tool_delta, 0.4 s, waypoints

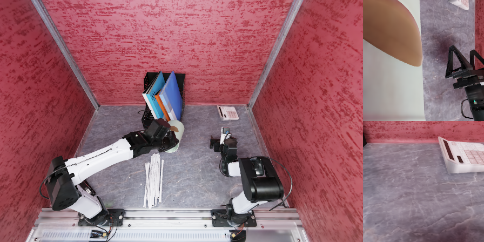R 225 781 522, -1 34 94, 100 0 2, 97. L -26 664 422, 55 69 47, 76 -65 6, 6. Camera 882, 0 77 64, 100 0 0

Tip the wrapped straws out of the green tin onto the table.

R500500500 L478514508516468466494
